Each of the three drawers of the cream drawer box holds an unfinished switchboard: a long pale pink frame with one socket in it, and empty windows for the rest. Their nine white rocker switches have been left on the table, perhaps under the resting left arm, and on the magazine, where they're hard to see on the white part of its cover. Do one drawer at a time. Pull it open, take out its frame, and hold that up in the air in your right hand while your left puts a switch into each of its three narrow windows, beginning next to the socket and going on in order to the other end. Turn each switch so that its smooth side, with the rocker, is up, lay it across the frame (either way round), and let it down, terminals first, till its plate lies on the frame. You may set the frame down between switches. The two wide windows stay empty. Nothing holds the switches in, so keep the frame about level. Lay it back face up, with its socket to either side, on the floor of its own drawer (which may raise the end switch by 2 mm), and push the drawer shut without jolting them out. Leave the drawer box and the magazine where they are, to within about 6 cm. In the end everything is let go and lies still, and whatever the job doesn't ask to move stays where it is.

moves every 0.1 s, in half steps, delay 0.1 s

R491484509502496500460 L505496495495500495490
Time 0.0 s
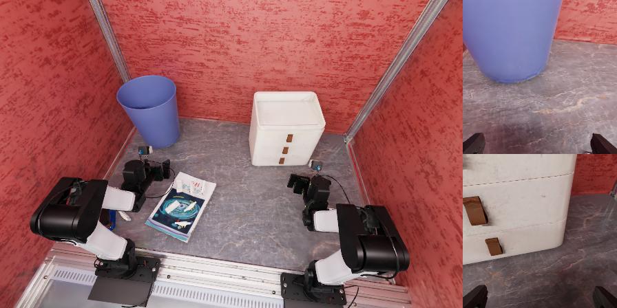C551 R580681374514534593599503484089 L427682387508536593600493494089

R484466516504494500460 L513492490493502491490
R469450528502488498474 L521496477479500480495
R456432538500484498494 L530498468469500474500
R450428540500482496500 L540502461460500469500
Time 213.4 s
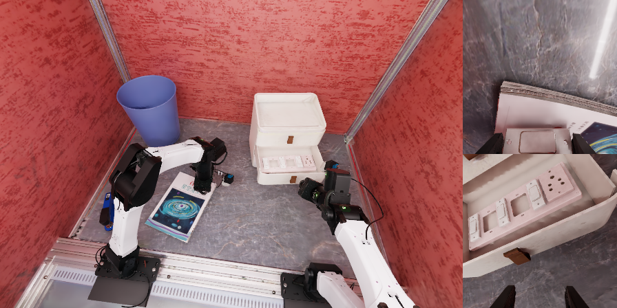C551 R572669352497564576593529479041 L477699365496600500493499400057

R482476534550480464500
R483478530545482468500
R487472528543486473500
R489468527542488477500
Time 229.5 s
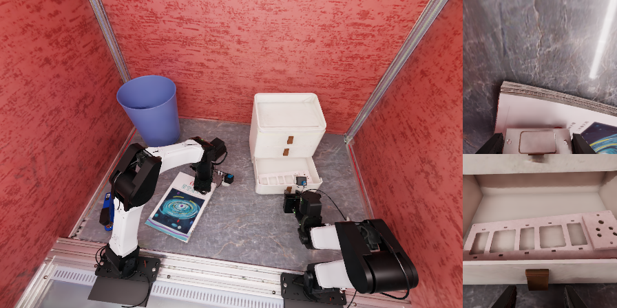C551 R566691358496548588600505502039 L477699365496600500493499400057

R506520451453524532500
R505512459452528534500
R506502463454532536500
R505486473462534537500
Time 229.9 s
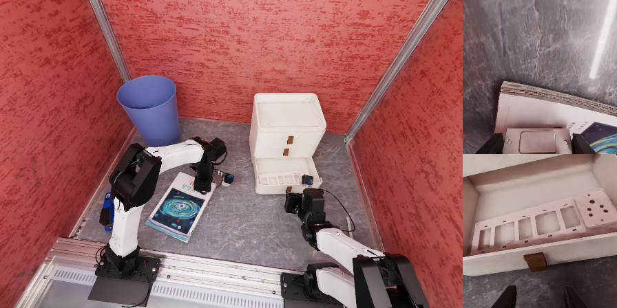C551 R566689354497561579597519489039 L477699365496600500493499400057

R506472483470538538500
R504464500476540537500
R503456512480542539500
R505462524482542536500
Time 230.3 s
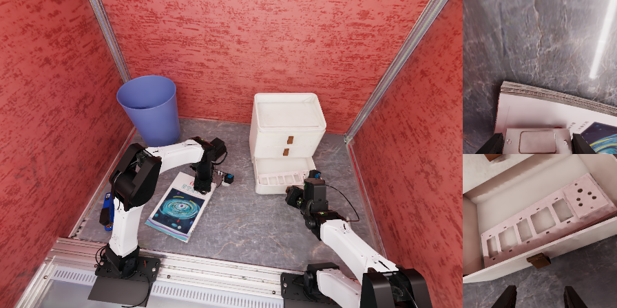C551 R566682355498568573589534470039 L477699365496600500493499400057

R506472530480542537500
R506488534478542535500
R506496534476544533500
R506500536476546533500
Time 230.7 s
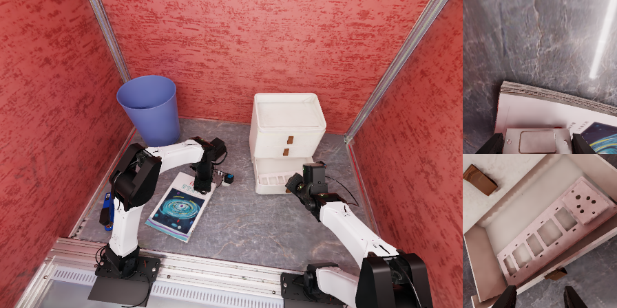C551 R566679362499574567575545451039 L477699365496600500493499400057

R510500533476546531500
R510500535477548529500
R511500537477548529500
R511510537479550527500
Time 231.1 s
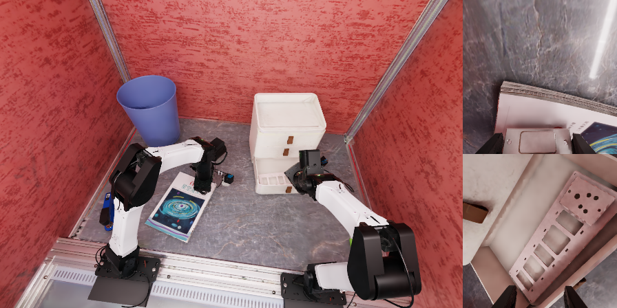C551 R565678370501580559555549433039 L477699365496600500493499400057

R512518537479550525500
R512532531478546521500
R513538527478542517500
R512538519479532511500
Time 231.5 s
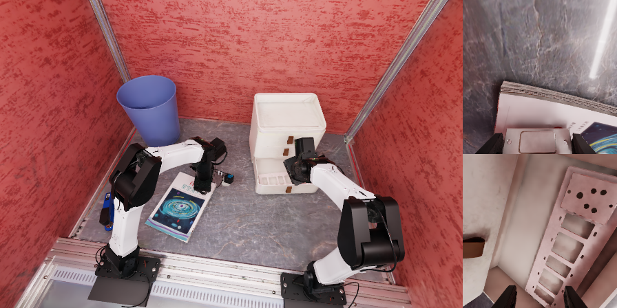C551 R565682377503586552534548419039 L477699365496600500493499400057

R514536514483526506500
R513530510485522506500
R513528508486522504500
R511518505490516503500
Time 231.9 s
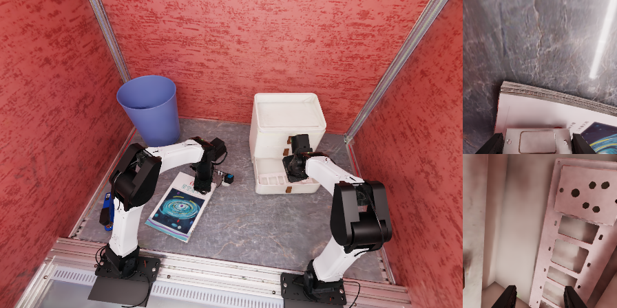C551 R566688380504589545524543413039 L477699365496600500493499400057

R510516503492516501500
R510514501492514501500
R510516503492514501500
R511518505492514501500
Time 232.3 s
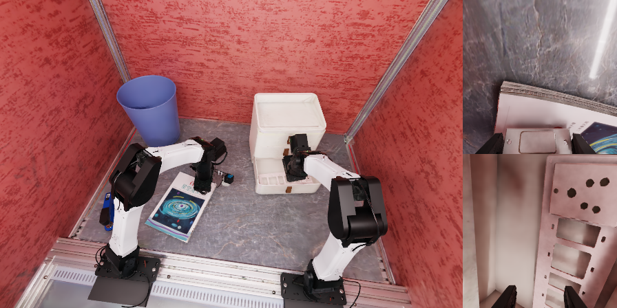C551 R566690382504590544518542411039 L477699365496600500493499400057

R511518505490514501500
R511518505492514501500
R510514503492512499500
R512510497494510499500
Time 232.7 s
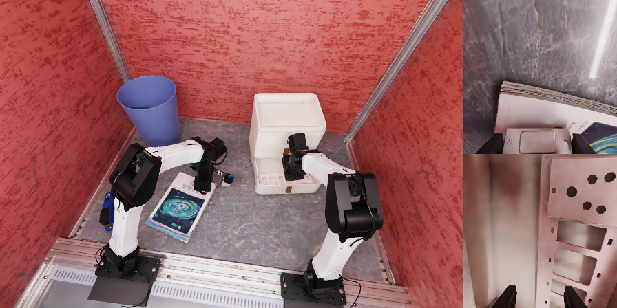C551 R566692383504591542513541410039 L477699365496600500493499400057

R510504497494506497500
R510502497494506497500
R510502497494504497500
R512504497494504497500
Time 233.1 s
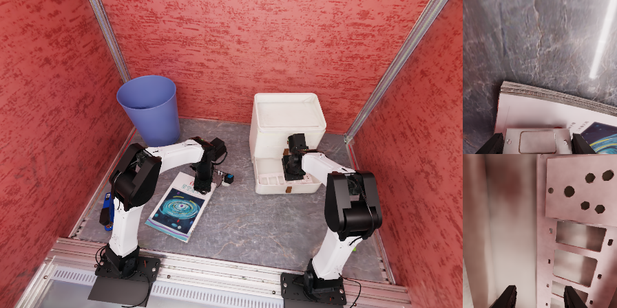C551 R566692383505591541511541409039 L477699365496600500493499400057

R509506493494504497500
R507506493
R503504496
hold
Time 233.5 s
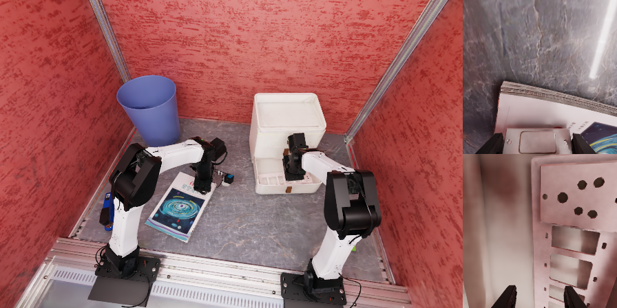C551 R567693382507592539510538408039 L477699365496600500493499400057

hold
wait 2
R501510508
R501522512
R504530516
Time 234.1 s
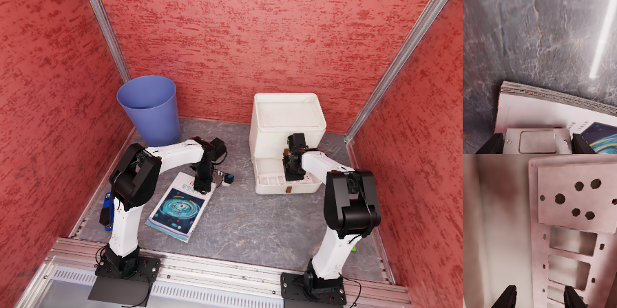C551 R567694382507592538510537408039 L477699365496600500493499400057

R504528518504500500500
R502520518
R502516516
R501516512
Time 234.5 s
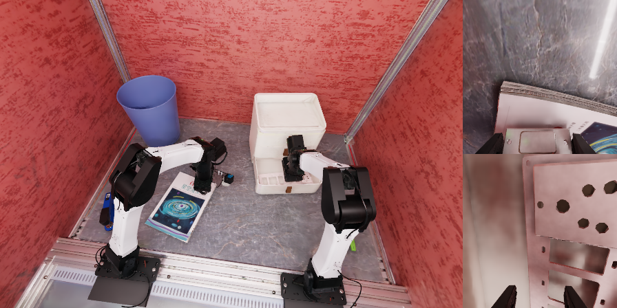C551 R568698384507592538510537408039 L477699365496600500493499400057

R501518510
R503518508502500498500
R503518506
R503516508
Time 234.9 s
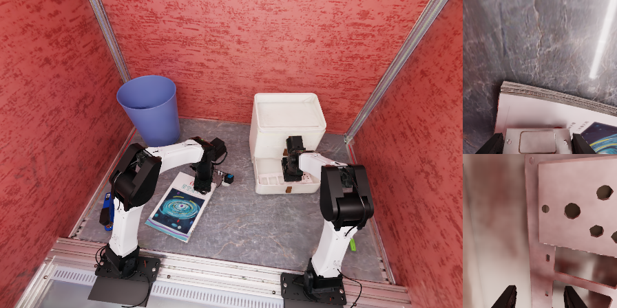C551 R568701386508592538510537408039 L477699365496600500493499400057

R501516508
R501510506
R500506504
R500502504
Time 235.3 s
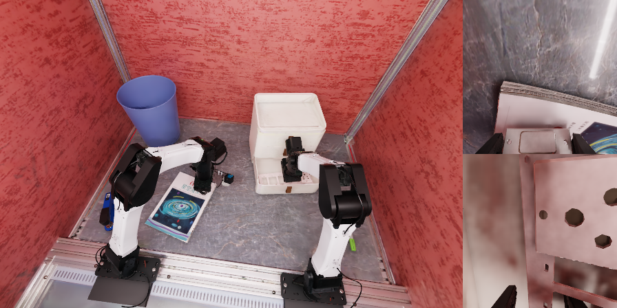C551 R568702386508592538510537408039 L477699365496600500493499400057

R500504504
R500504502
R500504502
hold
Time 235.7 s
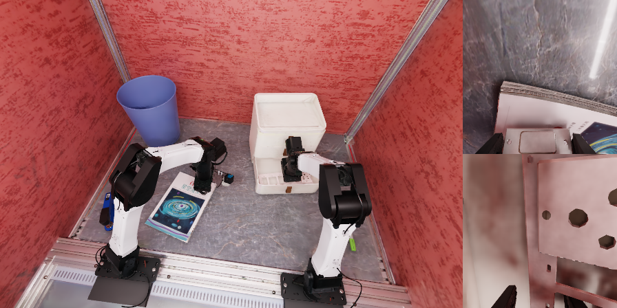C551 R568702387508592539510538408039 L477699365496600500493499400057

R500504498
R502504496
R502506496
R501506494
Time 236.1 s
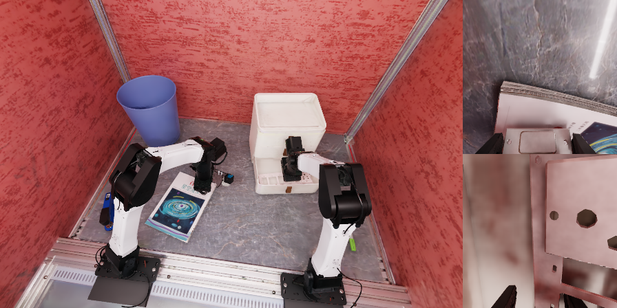C551 R568702387508591540510539408039 L477699365496600500493499400057

R499504494
R500504496
R500504496
R500504496498500500473
R500504496498500500473
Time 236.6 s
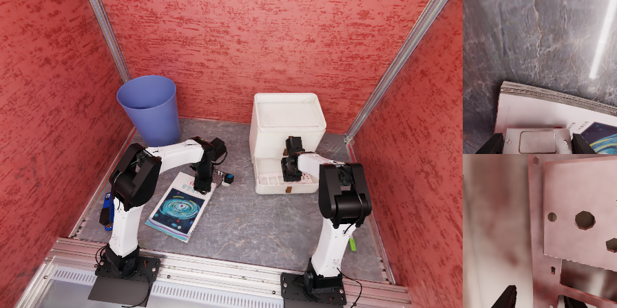C551 R568702387508592539510539408027 L477699365496600500493499400057

R500502498500500500485
R500500498500500500493
R500500498500500500493
R500500500500500500493
R498480502502502500490
R497460506504504500490
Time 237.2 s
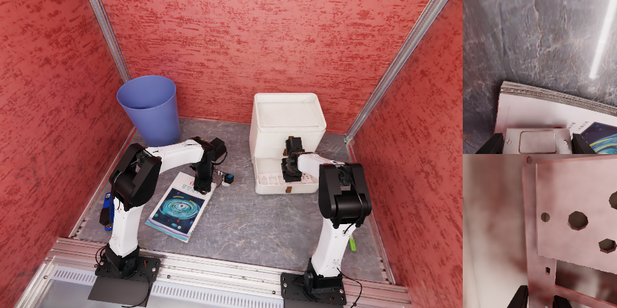C551 R568703387508592539510538408019 L477699365496600500493499400057

R496440502502504500490
R496418500502506500490
R498398498502506500490
R498380500506506499490
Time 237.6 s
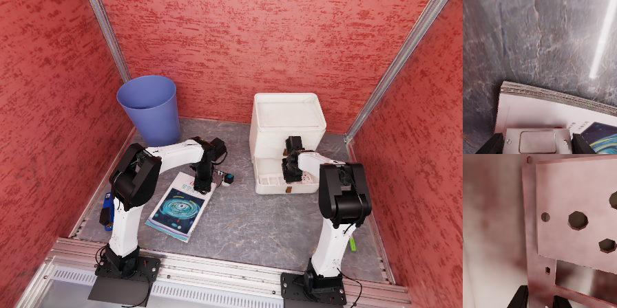C551 R569700385509594534509533406019 L477699365496600500493499400057

R496372498508504501490
R493372495510502501490
R488390465510500501490
R481406442508500501490
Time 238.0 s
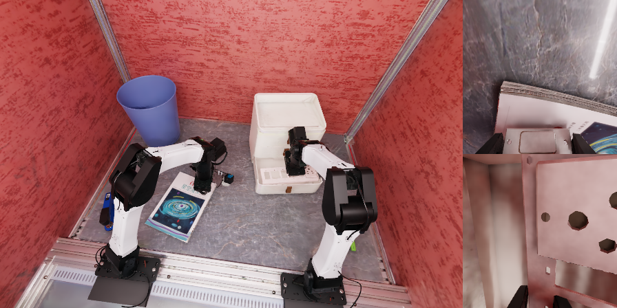C551 R569687384509593535508535407019 L477699365496600500493499400057

R478424436508500501490
R475444426506498501490
R477462422
R475470412504498500490
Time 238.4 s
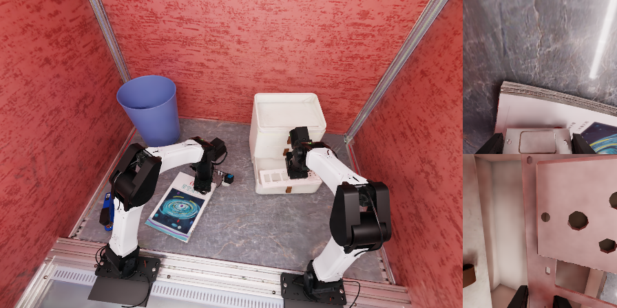C551 R565681372509593536510535407019 L477699365496600500493499400057

R480468438506500501490
R477468444508498501490
R475476443508496501490
R467484425508494501490
